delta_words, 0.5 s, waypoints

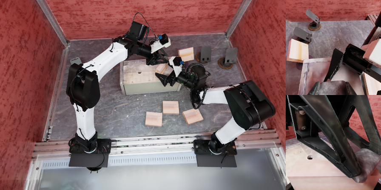R 91 665 491, -80 8 59, 59 0 81, 86. L 99 614 515, 88 48 2, 2 1 -100, 36. Camera 845, -1 89 46, 100 1 0

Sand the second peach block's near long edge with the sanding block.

R right 0 tipaway 1 close 40 L left 19 down 1 near 27 tipnear 1 tipleft 1 close 4
